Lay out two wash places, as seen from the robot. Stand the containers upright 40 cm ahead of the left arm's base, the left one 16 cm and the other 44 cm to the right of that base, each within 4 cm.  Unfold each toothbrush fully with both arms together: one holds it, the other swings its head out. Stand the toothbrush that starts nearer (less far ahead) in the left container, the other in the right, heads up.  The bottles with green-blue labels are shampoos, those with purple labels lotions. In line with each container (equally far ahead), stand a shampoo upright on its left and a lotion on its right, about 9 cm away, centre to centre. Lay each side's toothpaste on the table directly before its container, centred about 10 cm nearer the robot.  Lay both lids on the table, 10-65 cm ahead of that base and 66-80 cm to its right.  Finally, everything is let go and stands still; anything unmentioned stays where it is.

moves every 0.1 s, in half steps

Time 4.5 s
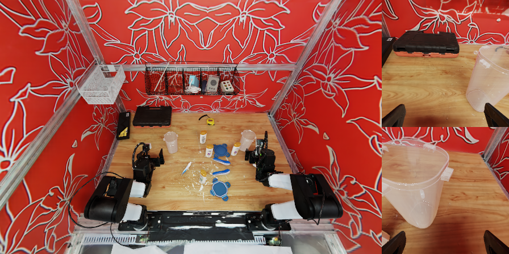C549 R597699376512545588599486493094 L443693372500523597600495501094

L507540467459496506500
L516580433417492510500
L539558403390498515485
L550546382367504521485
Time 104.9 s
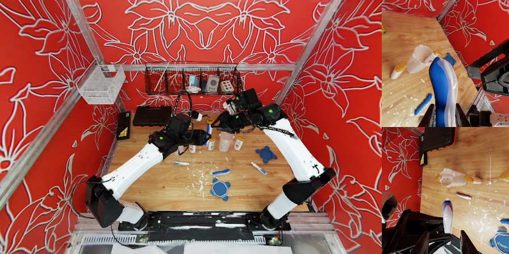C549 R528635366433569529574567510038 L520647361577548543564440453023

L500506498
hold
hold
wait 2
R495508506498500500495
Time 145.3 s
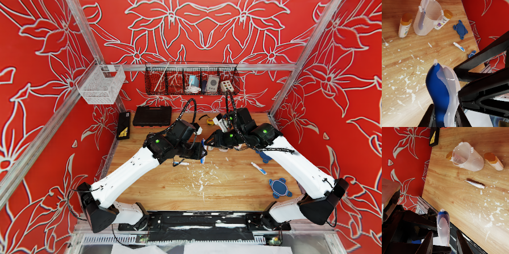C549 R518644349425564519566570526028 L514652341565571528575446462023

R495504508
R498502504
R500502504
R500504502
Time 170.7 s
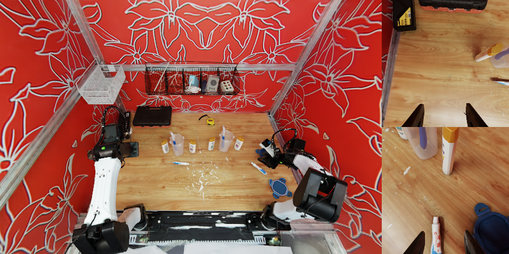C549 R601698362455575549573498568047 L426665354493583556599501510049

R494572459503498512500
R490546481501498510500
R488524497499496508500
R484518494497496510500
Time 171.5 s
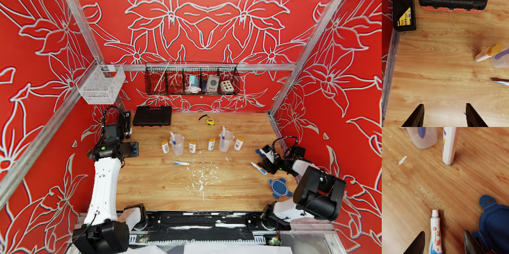C549 R602704360455572552573496568047 L426665354493583556599501510049

R481516484491498511500
R485510487493498507500
R491506491495500506500
R493504493
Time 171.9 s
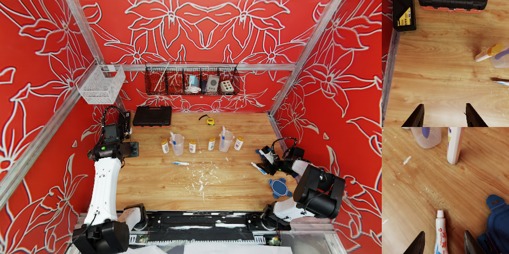C549 R601706359452572551573500569047 L426665354493583556599501510049

R496504496
R498500498
hold
hold
R496520504500494498500
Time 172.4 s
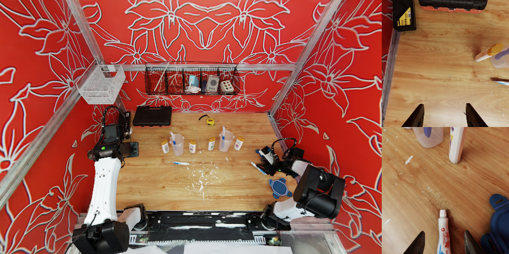C549 R600706358452572550573501569047 L426665354493583556599501510049

R491540505502490498500
R489554507502490498500
R491554511504492496500
R498534516509496495500
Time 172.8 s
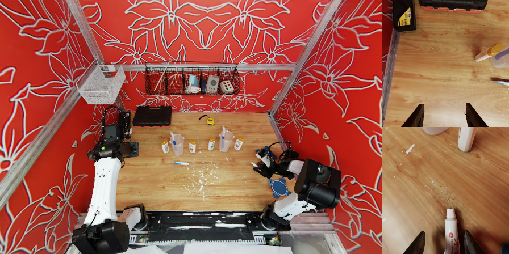C549 R598715357448573545570506571047 L426665354493583556599501510049

R502518518509496493500
R505506515509498495500
R503500512507498495500
R503500508504498496494
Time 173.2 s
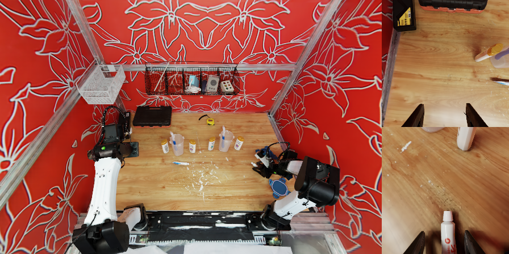C549 R598717358449572546570504572047 L426665354493583556599501510049

R501500506502498496494
R502500504502500496488
R502500504502500496488
R502500504502500498488
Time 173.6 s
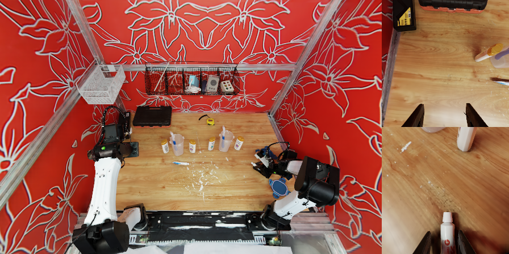C549 R598717359449572547569503572031 L426665354493583556599501510049

R502500502502500498488
R502500502500500498488
R502500500500500498488
R502500500500500500489
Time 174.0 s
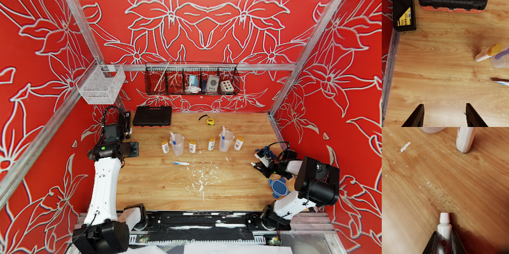C549 R598716359449572547569502572018 L426665354493583556599501510049

R502500500500500500490
R502500498500500500490
R502500498500500500494
R502500500500500500494
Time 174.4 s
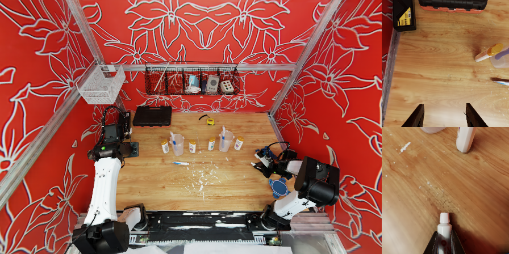C549 R598716359449572547569502572017 L426665354493583556599501510049

R502500500500500500494
R502500500500500500504
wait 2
R495480491494494497500
R488458481490488495500
R465434466475462492500
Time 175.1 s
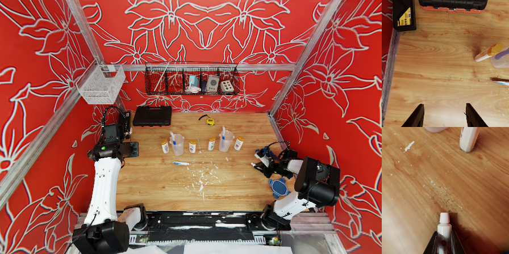C549 R597714358448574543567503574017 L426665354493583556599501510049

R438416458463438488500
R395422482475426492500
R366438495488426497500
R342472513504442500500
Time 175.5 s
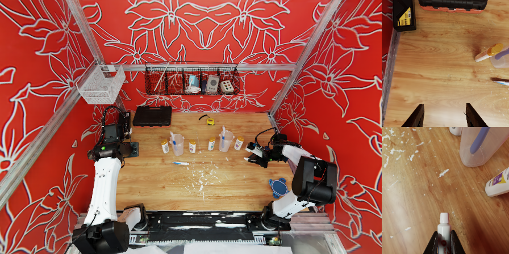C549 R580701362442579520535502594017 L426665354493583556599501510049

R339486543522460500500
R345498569531486507500
R352508592533510513500
R389542566510524521500
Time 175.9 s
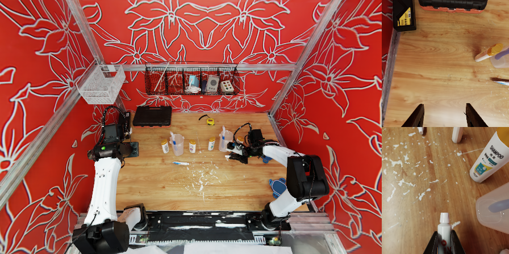C549 R554703367437575518519493598017 L426665354493583556599501510049

R418564538492530525500
R460566514486524517500
R484558502491512509500
R489530505499504506500
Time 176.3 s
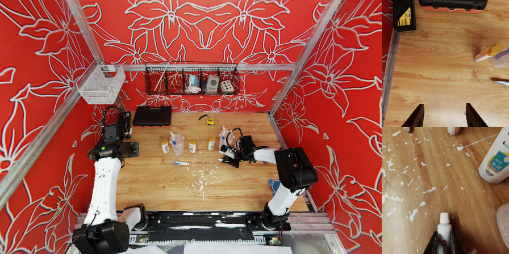C549 R549715367435574518529502596017 L426665354493583556599501510049

R491516505
R492504503
R492498503
R492498501
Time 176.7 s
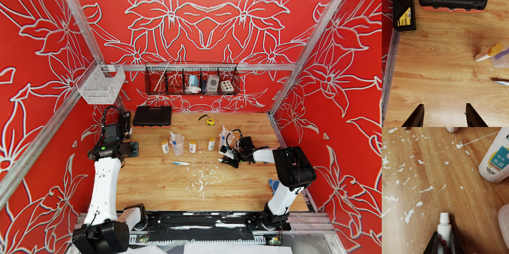C549 R549717368435573519529501596017 L426665354493583556599501510049

R492498499
R494498499500500502518
R492498499500500502518
R494500497500500502512
